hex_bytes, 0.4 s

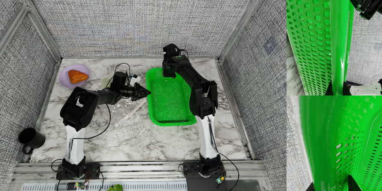R 159 807 675, -6 87 49, 5 50 -87, 38. L 43 792 495, 96 28 8, 28 -96 0, 12. Camera 894, 2 85 52, 100 -2 0

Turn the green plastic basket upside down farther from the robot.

74065241791F78C783FFF7669AE745833932A28FFF
